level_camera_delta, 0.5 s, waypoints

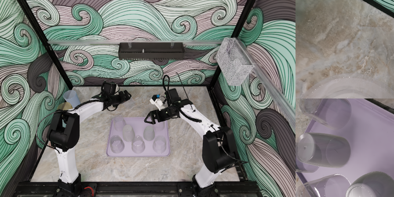R 18 715 456, -71 70 12, 63 54 55, 96. L -154 754 641, 41 66 63, 81 -58 8, 82. Camera 877, 0 76 65, 100 1 0

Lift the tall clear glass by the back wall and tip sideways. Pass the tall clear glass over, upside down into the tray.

R500460511483518548501 L535444431490484448485
